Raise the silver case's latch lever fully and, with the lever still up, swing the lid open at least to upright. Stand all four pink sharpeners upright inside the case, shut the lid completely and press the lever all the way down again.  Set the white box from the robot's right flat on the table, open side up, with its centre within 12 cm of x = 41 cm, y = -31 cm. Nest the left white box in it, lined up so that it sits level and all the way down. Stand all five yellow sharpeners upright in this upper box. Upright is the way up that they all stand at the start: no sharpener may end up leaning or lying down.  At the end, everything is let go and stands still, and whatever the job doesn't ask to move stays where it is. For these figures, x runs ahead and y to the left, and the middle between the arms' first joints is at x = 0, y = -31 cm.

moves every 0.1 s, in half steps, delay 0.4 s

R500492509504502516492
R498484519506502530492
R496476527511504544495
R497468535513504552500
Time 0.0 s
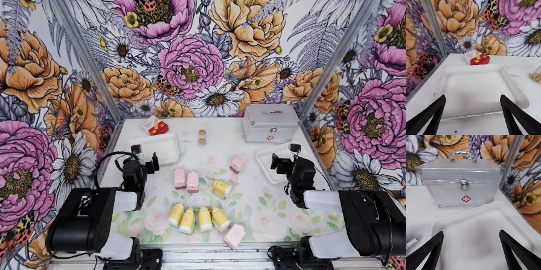C550 R593673364511534593599496490093 L428672364488528595599502512093

R496468536514504555500
R496466536514504555500
R496468536515504557500
R496466538517504556500
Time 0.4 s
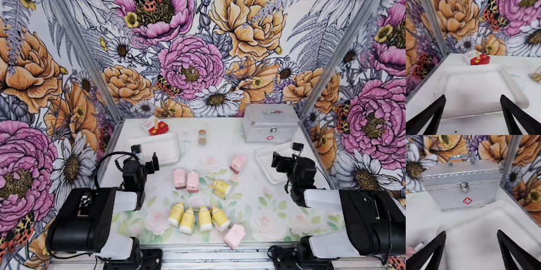C550 R592672365508533594599508489086 L428672364488528595599502512093

R496468538520504557500
R496472538520504557500
R496472538520504557500
R497470539522506558500
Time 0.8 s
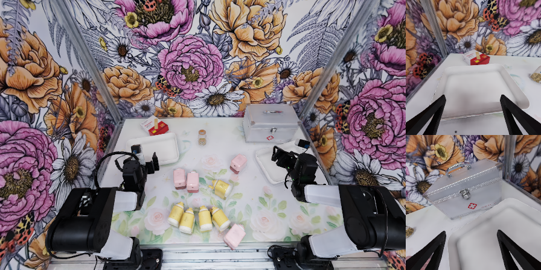C550 R592670369503531595593534486085 L428672364488528595599502512093

R500466540524506557500
R499468538524506557500
R501466538523506555500
R501466538523506555500
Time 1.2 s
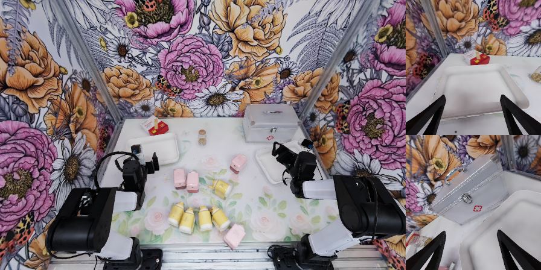C550 R591670374498527596580558485085 L428672364488528595599502512093

R501468538524506557500
R501472538524506557500
R500478536523506555500
R499478534523506555500
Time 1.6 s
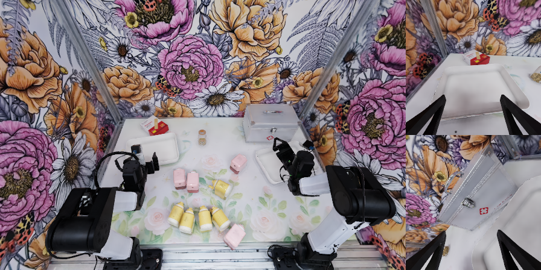C550 R591670378496520598561578486085 L428672364488528595599502512093

R499476534523506555500
R501478533523506555500
R501480538521506552500
R500484540521506546500
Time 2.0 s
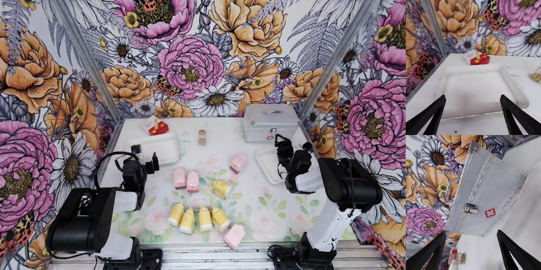C550 R591671383495513599537592490085 L428672364488528595599502512093

R502482530517506534500
R502482526513506521500
R503484523511504513500
R504488525510504506500
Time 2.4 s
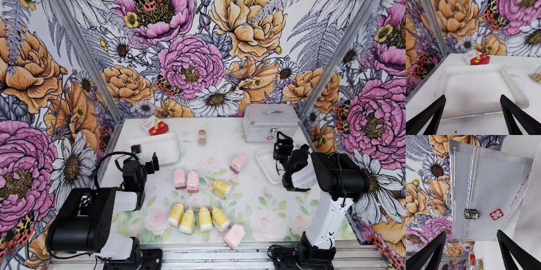C550 R591672388495506600515599494085 L428672364488528595599502512093

R503496523506504504500
R502500521
R502498521
R500500522
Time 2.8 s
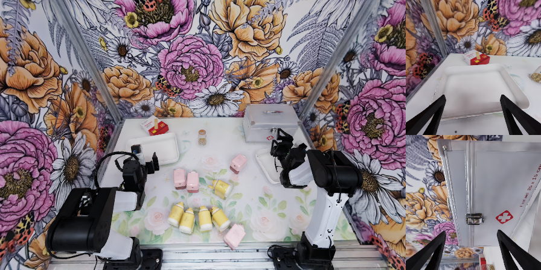C550 R590671393497501600501600499085 L428672364488528595599502512093

R501504515
R501506511
R501508506
R501508506
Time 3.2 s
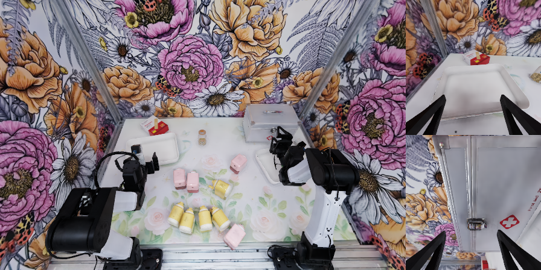C550 R591670396497499600500600501085 L428672364488528595599502512093

R501508506
R501508506
R500506504
hold
hold
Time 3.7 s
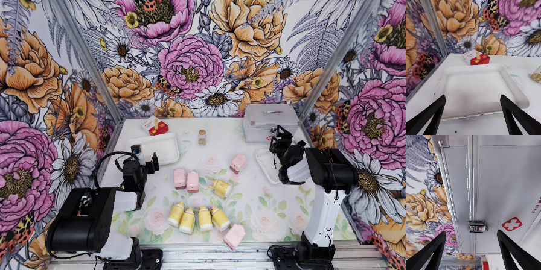C550 R591670397497498600500600502085 L428672364488528595599502512093

hold
hold
R496498506
R496496513
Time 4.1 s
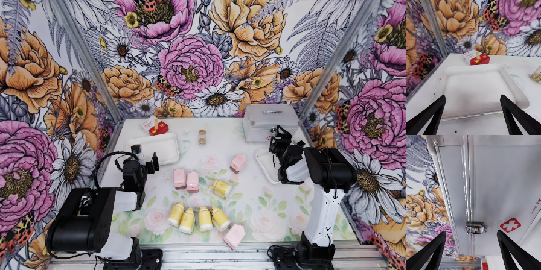C550 R591671397498498600500600502085 L428672364488528595599502512093

R494496519
R492496520500502500500
R495490512
R498484505
R503474501
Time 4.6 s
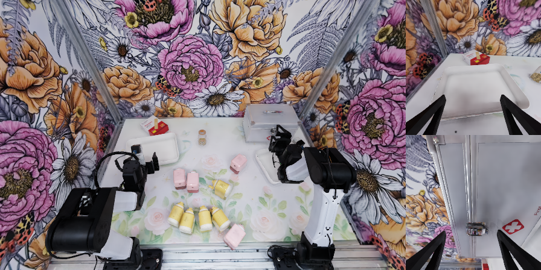C550 R590670399498498600500600502085 L428672364488528595599502512093

R504458498
R502450499
R502446499509500500500
R502456499507500501500
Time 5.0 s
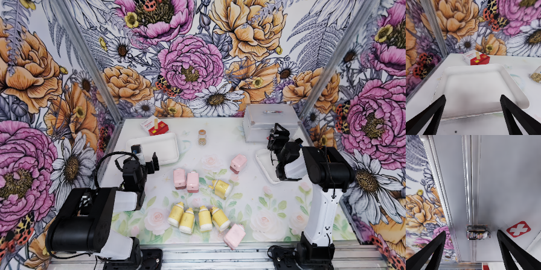C550 R589671401499499600500600501085 L428672364488528595599502512093

R502464499506500499500
R501458493506500499500
R503450487509500500500
R503448483509500500500
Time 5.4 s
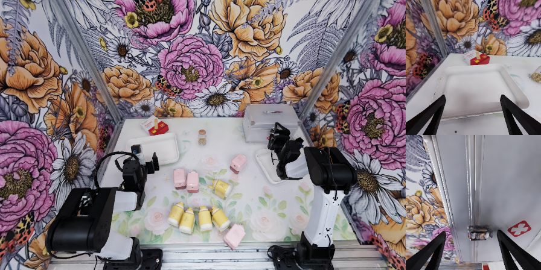C550 R589669401499501600500600499085 L428672364488528595599502512093

R501460479
R501458479
R502454481506500499500
R503448483507500501500
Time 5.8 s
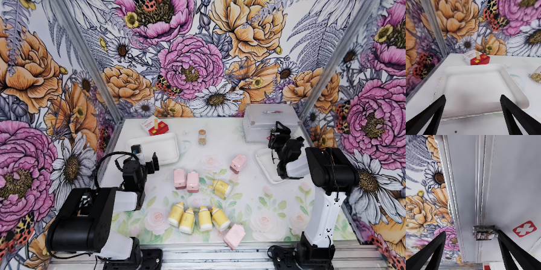C550 R589667400499501600500600499085 L428672364488528595599502512093

R503444483509500500500
R503452487511500499500
R502462490513500500500
R503470492513500500500
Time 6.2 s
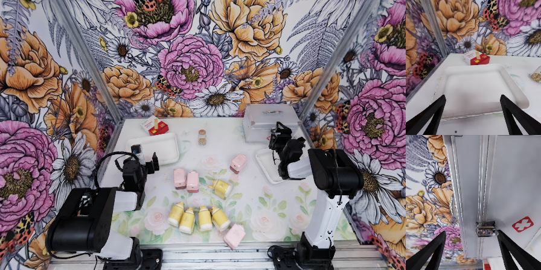C550 R589666398499503600500600497085 L428672364488528595599502512093

R501474493513500500500
R501474493513500500500
R501474493513500500500
R501474493513500500500
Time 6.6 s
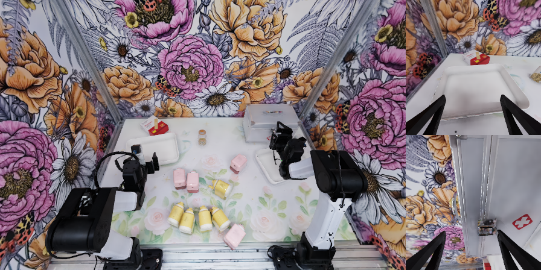C550 R589665398499504600500600496085 L428672364488528595599502512093

R502474495513500500500
R502474495513500500500
R502474495513500500500
R502474495511500499500
R501476497511500499500
R502478499509500500500
R500480500509500500500
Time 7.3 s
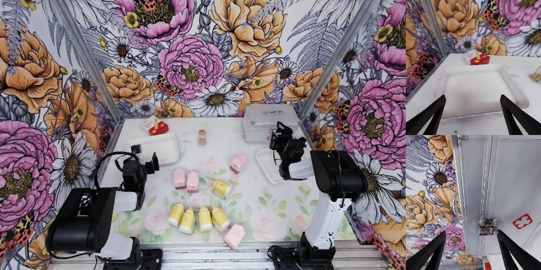C550 R589665397499503600500600497085 L428672364488528595599502512093

R501482502506500499500
R501484502
R501490502
R499490503
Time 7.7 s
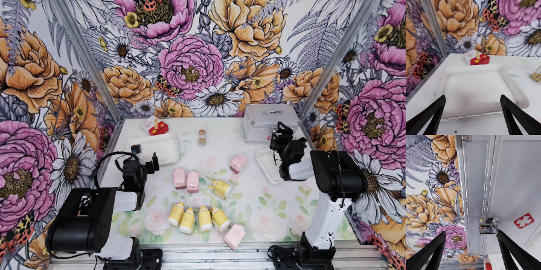C550 R589664397499501600500600499085 L428672364488528595599502512093

R498510492
R500530482
R500550478
R499570480
R499566471491500500500
R501558462484500499500
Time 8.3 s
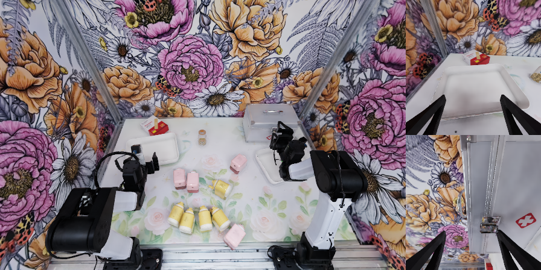C550 R589663396499499600500600501085 L428672364488528595599502512093

R501518453478500500500
R500478451476500501500
R498434474466500499460
R500428500449500501460
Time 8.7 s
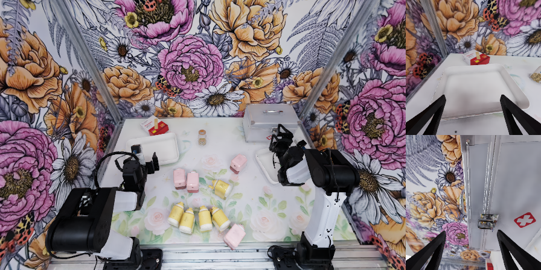C550 R589665393499491600500600509085 L428672364488528595599502512093

R501480533428500500467
R501536555411500500488
R500598572397500500494
R499624570393500500500
